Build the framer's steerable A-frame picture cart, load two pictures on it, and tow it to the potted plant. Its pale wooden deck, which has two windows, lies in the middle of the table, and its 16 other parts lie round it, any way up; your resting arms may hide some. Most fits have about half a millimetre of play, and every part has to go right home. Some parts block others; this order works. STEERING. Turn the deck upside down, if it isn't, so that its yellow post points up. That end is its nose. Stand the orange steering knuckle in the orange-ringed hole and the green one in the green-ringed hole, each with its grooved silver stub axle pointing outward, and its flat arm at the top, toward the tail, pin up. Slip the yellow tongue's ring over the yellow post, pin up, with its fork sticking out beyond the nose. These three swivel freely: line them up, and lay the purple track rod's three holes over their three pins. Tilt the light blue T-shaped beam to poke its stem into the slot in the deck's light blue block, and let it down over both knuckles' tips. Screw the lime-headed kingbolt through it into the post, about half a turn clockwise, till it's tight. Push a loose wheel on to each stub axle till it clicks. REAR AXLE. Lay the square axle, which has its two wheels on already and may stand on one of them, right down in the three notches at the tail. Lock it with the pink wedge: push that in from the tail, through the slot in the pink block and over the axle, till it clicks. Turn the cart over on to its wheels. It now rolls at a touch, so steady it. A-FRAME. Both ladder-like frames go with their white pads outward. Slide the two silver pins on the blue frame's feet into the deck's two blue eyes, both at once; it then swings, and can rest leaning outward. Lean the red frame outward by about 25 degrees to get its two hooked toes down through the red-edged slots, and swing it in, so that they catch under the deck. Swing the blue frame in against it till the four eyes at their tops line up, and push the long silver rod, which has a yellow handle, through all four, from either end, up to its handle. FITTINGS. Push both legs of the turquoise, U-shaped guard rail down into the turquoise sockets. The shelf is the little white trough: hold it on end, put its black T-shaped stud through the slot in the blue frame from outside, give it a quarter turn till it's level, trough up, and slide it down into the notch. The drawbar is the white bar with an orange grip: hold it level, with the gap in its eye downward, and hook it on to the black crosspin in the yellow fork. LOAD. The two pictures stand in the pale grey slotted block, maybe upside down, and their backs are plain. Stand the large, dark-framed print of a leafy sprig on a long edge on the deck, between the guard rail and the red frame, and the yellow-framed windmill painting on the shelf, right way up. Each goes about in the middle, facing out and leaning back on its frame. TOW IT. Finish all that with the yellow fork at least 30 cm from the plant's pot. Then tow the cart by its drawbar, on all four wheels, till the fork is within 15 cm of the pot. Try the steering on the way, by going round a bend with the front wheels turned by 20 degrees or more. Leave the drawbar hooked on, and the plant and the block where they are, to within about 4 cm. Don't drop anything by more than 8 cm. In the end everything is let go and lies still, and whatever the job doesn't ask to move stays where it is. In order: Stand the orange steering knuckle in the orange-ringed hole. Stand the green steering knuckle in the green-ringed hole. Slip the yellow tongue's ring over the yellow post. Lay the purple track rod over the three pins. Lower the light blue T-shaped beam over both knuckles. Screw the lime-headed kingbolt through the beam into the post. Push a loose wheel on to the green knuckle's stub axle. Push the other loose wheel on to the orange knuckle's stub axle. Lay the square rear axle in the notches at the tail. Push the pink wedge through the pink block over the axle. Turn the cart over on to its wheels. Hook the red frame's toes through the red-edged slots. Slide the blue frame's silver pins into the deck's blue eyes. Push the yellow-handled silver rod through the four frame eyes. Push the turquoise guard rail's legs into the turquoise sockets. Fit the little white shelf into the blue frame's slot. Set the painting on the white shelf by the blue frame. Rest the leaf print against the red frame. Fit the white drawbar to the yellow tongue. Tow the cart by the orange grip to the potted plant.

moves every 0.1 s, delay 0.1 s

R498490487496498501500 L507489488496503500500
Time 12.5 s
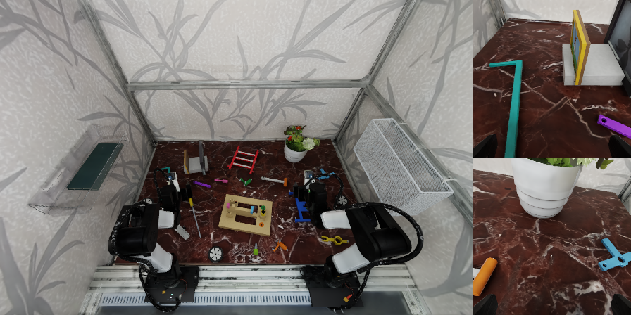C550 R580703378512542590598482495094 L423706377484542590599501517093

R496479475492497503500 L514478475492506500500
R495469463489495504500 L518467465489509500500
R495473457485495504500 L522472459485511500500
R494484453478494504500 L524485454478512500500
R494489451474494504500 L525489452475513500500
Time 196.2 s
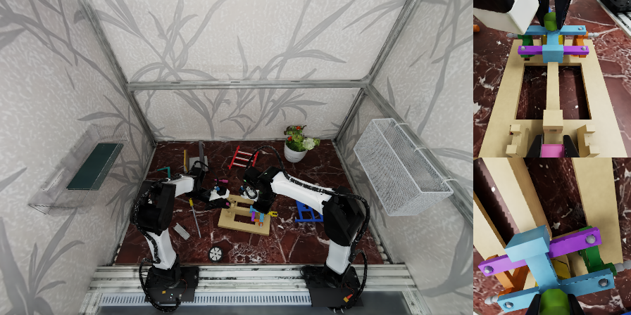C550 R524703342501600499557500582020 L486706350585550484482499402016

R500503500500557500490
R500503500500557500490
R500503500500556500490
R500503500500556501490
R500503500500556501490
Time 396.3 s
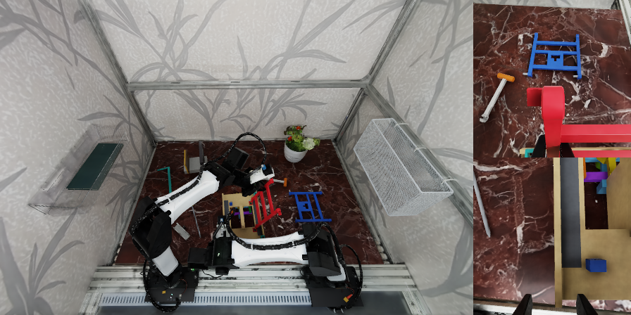C550 R483698307496587549600501506036 L524672352577564507508500400010

L499503501
L499503500
R498499499 L499502500
R498499499 L499502500
R498498499 L499502500
R498499500 L500502499
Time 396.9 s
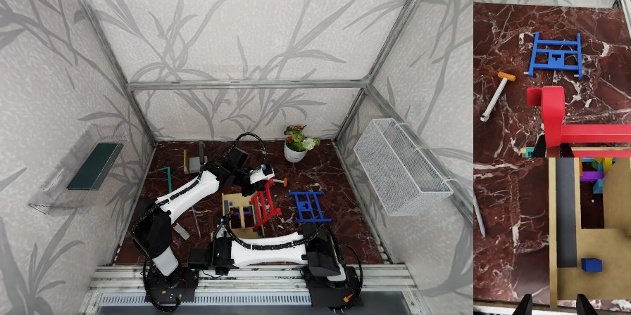C550 R484698307497587549600500506036 L524672352577564507509500400010

R498499500
R498499500
R498499500
R498499500
hold
hold
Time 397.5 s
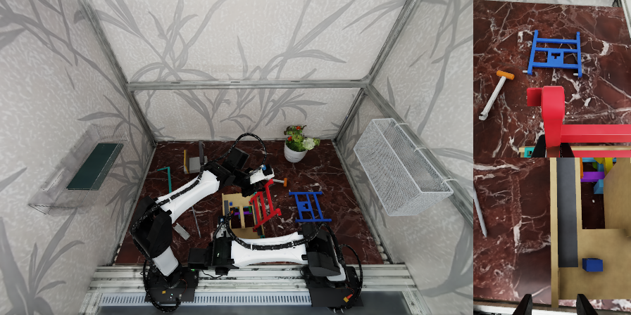C550 R483698307497587549600501506036 L523672352576564506509500400010

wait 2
R501501500
hold
R501503501
R501506503
R501508504
R502510505500500499491
R503510505500500499491
R503509503500499498489
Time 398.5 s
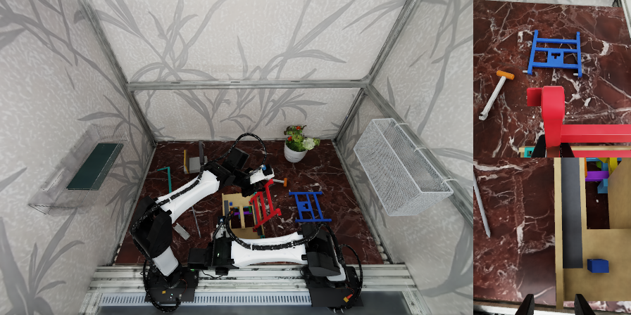C550 R482699307495587549600503506028 L523672352576564506509500400010

R504508503500499498494
R504506503
R504506503
R504505503
R504505503
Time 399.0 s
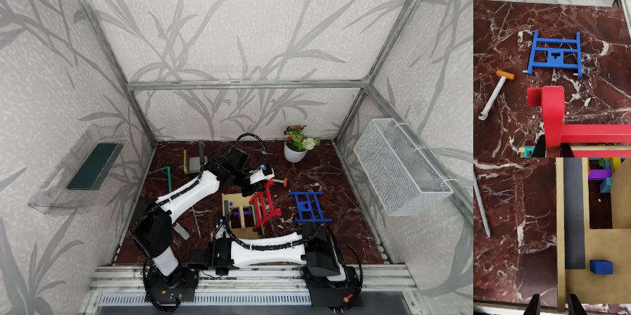C550 R482700307495587549600502507022 L523672352576564506509500400010

R504504503
R503503502
hold
hold
hold
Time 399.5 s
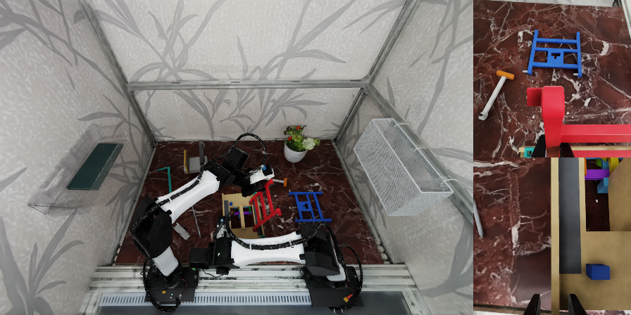C550 R483701308496587549600501507022 L523672352576564506509500400010

hold
R500499500500500500493
R500499500500500500493
R500499500500500500488
R500499500499500500490
R500499500500500500493
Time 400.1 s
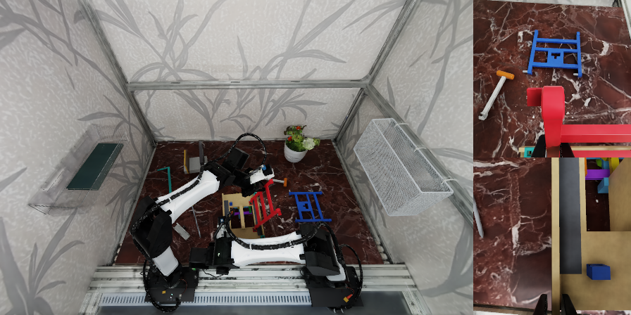C550 R483701308496587549600501507008 L523672352576564506509500400010

R500499500500500500495
R500499500500500500495
hold
R500499500500500500514
R500499500500500500496
R500499500500500500494
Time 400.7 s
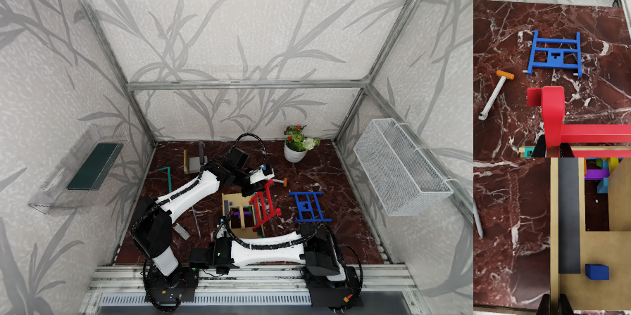C550 R483701308496587549600501507006 L523672352576564506509500400010

R500499500500500500495
hold
L499501501
R500499500500500500514 L499502501
R500499500500500500496 L499504501
R500500500500500500494 L499505500500500499491
R499499500500500501495 L499505500
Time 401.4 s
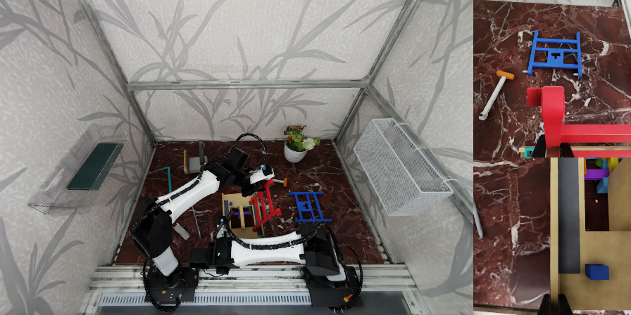C550 R483701308496587549600500507006 L523672352576564507509500400010

R499499500 L499506500
L499507498
R499500500500500500514 L498508497
R500500500500500500496 L498509497
R499499500500500500494 L498511497
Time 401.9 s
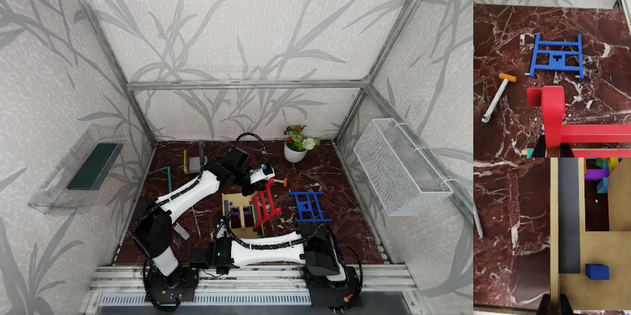C550 R483701308496587549600500507005 L524672353577563507509501400010

R499499500500500501495 L498510497
R499500500 L499506499
R500500500 L500504500
R500500500500500500514 L499504499
R500500500500500500496 L499506499
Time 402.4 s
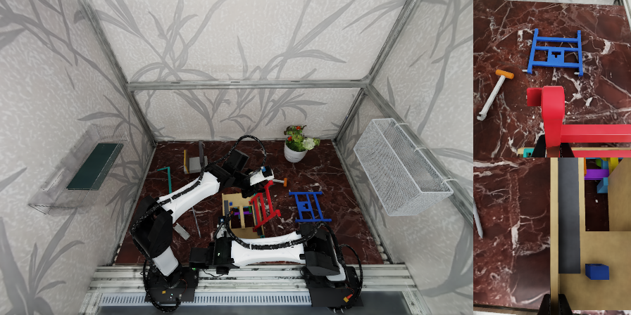C550 R483701308496587549600500507006 L523675352576564507509500400010

R500500500500500500494 L499506499
R500500499500500500495 L499505500500501498491
R500500500 L499505500
L498505500
R500500500500500500514 L498503500
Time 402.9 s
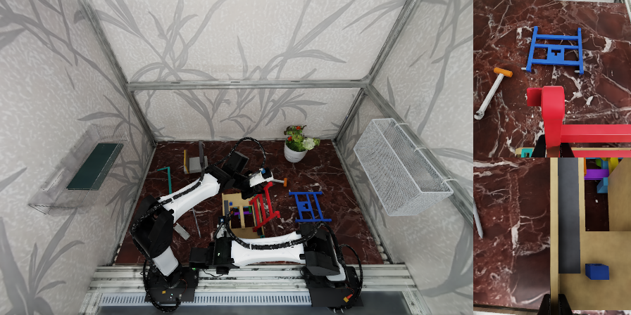C550 R483701308496587549600501507006 L523677352576564507509500400010

R500500500500500500496 L498503499
R500499500500500500495 L498503499
R500500500500500500495 L499502499
R500500500
hold
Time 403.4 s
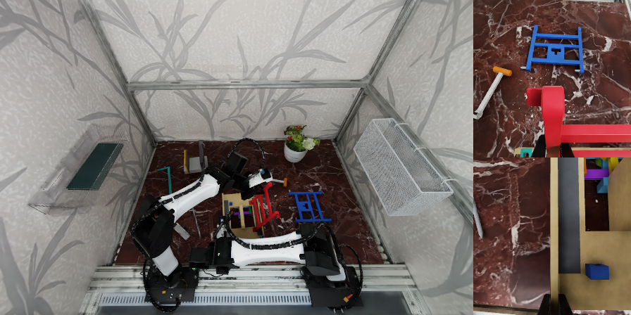C550 R483701308496587549600501507006 L523678352577564507509499400010

R500500500500500500514
R500500500500500500496
R500500500500500500495
R500500500500500500495
hold
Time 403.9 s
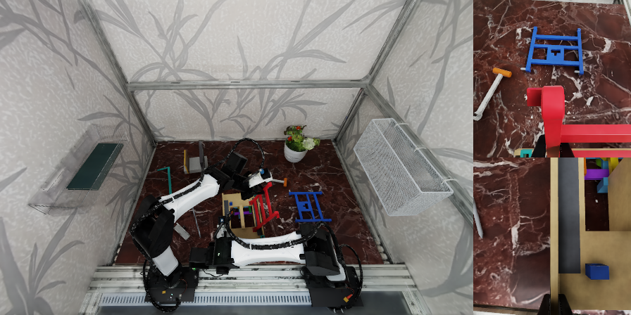C550 R483701308496587549600501507006 L523678352578563506508499400010

L500500500
R500500500500500500514
R500500499500500500496
R500500499500500500494
R500500500500500500495
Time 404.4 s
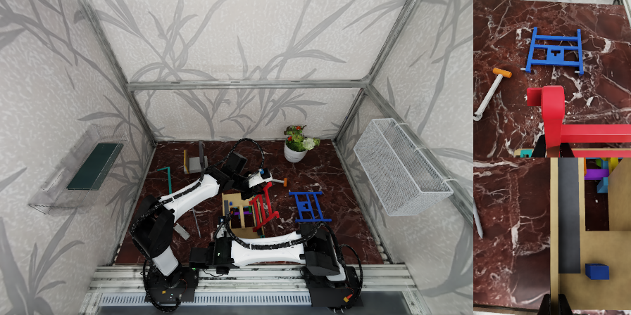C550 R483701308496587549600501507005 L523678352578562506508499400010

hold
L494498499500500493491
R500500499500500500514 L487496498501500487491
R500499500500500500496 L482495497501500481491
R500500500500500500494 L481495497502500480491
R500500500500500500495 L481496498502500480491
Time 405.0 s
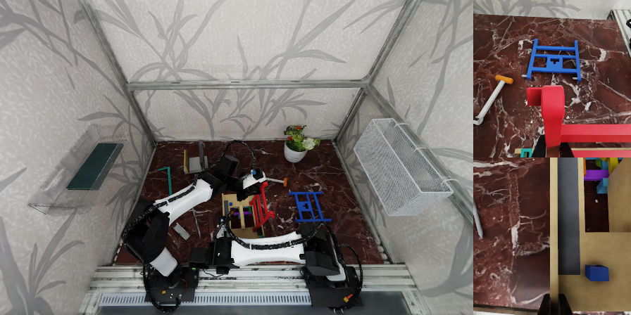C550 R483701308496587549600501507006 L519677351586551507508499400009

L482497498502500480491
L481499498502500480491
R500499500500500500514 L481499498502500479492
R500500500500500500496 L482500499502500481492
R500500500500500500494 L484501499501500483492
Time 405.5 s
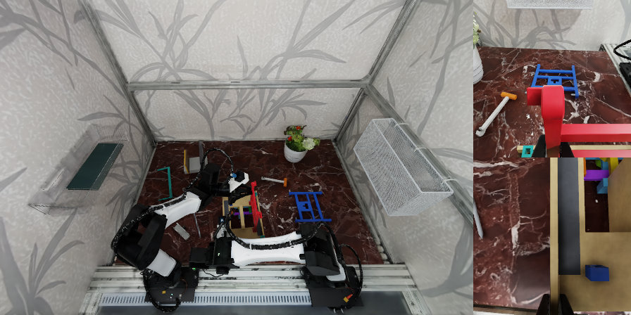C550 R483701308496587549600501507006 L511676351597524508508499400009

R500500500500500500495 L487502500501501486492
L492501500501501490492
L493502500501500492491
R500500500500500500514 L493502500500500492491
R500500500500500500496 L492503500500500491491
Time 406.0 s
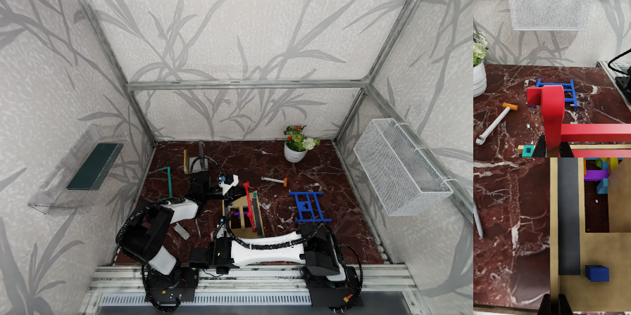C550 R483701308496587549600501507007 L506677350599507508508499400009

R500500500500500500494 L491503500501500490491
R500500500500500500495 L492502499501499491492
L494502499500499494492
L497501500500499497491
R500500500500500500514
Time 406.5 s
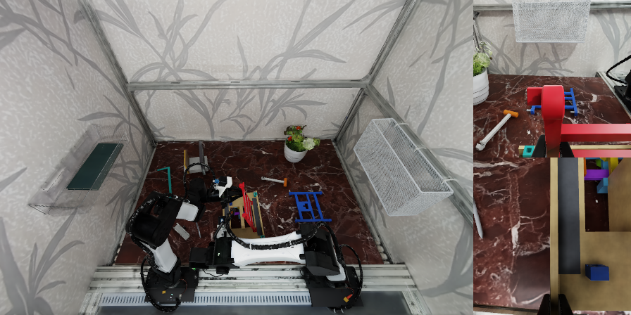C550 R483701308496587549600501507006 L504677350600498508508499400010

R500500500500500500496
R500500500500500500494
R500500500500500500495
hold
hold
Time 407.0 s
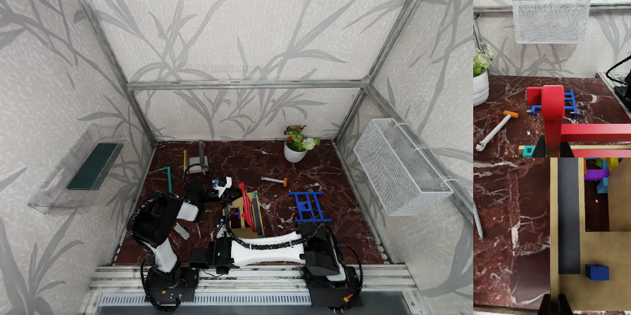C550 R483701308496587549600501507006 L504677350600497508508499400009

R500500500500500500514
R500500500500500500496
R500500500500500500494
R500500500500500500495
hold
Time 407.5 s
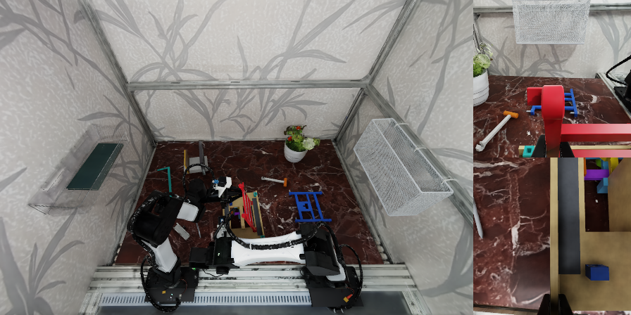C550 R483701308496587549600501507006 L504677350600497508508499400009

hold
R500500500499500500514
R500500500499500500519 L500501500500500500516
R500500499499500500516 L500501500500500500516
L500501499500500500513
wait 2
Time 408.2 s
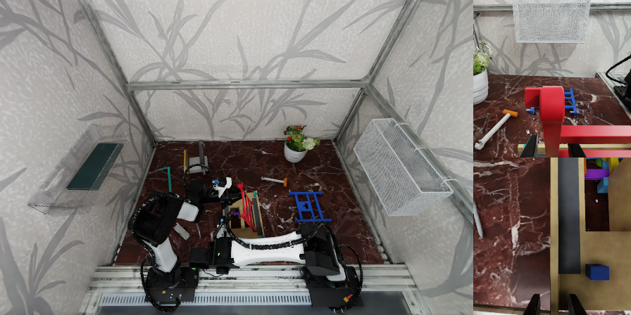C550 R483701308496587548600501507023 L504678350600497508508498400024

L500498500
L500498500
L500498500
R500491495 L491499499
R500483490 L482499499
R501474484 L474499498
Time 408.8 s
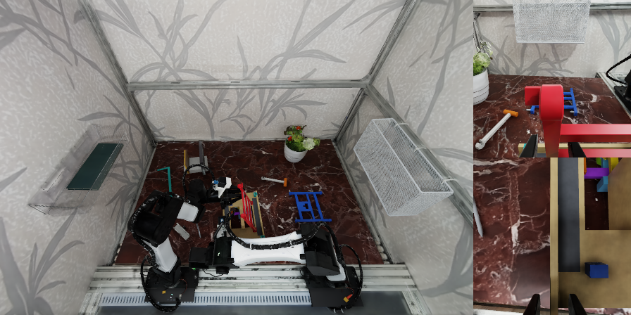C550 R483699307496588548600501507023 L502679351600498509509498400024

R503470479 L472497496
R509461466498501498500 L470493492495497503500
R514453457495503497500 L467490489489493505500
R531449457489504503500 L467490488483488507500
R548452461484505507500 L469498490477486509500
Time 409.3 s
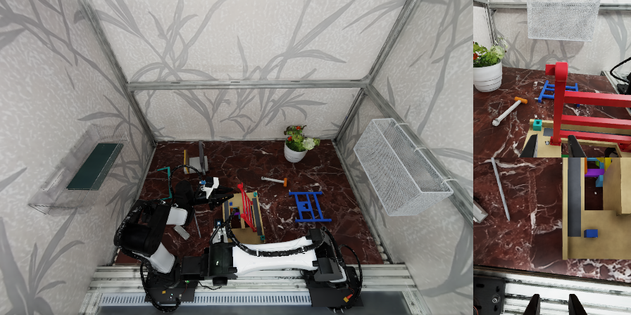C550 R481681295490589544599507508023 L488674349598500519519495402024

R571464479481505503500 L471510493470484510500
R578466493480504501500 L470516494466482511500
R578483509482503495500 L469518494464480512500
R577501522484501490500 L467515494464478512500
R573516530487499486508 L463510492463476513500
